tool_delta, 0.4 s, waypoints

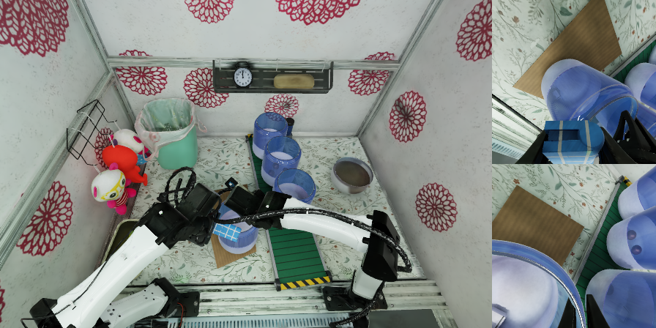R 35 701 395, -8 74 67, 71 -43 56, 9. L -90 667 293, 22 89 39, 36 -44 82, 45. Camera 888, 2 78 62, 100 -2 0

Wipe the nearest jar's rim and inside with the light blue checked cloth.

R500496505501500502491 L528511497498492516455
